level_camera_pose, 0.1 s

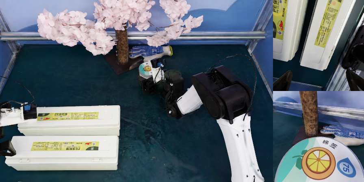R 47 692 644, -50 23 84, 86 0 51, 75. L -357 576 297, 16 99 4, 32 -1 -95, 97. Camera 739, 0 78 63, 100 0 0
R512673411450523584586500551075 L411644324516599504532499405097

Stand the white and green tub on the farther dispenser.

R515667405451521585587500550034
